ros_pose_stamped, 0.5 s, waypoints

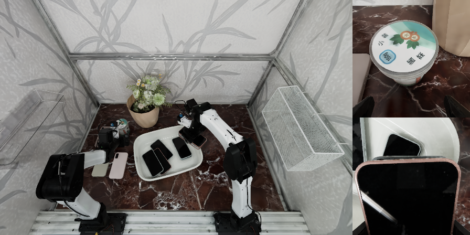R 378 -112 128, 7 11 -99, 71 -70 -3, 73. L 429 311 56, 80 0 -59, 0 -100 0, 87. Camera -60 -28 847, 62 0 -78, 0 -100 0
right_pose: {position: {x: 0.3783, y: -0.1120, z: 0.1277}, orientation: {x: -0.922, y: -0.383, z: -0.052, w: 0.036}}
right_gripper: {position: 0.0727}
left_pose: {position: {x: 0.4294, y: 0.3112, z: 0.0561}, orientation: {x: -0.893, y: 0.001, z: -0.451, w: 0.001}}
left_gripper: {position: 0.0874}

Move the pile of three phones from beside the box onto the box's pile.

right_pose: {position: {x: 0.3757, y: -0.0610, z: 0.0674}, orientation: {x: -0.986, y: -0.145, z: -0.083, w: 0.002}}
right_gripper: {position: 0.0566}
left_pose: {position: {x: 0.4333, y: 0.3171, z: 0.0569}, orientation: {x: -0.880, y: -0.009, z: -0.475, w: 0.006}}
left_gripper: {position: 0.0882}
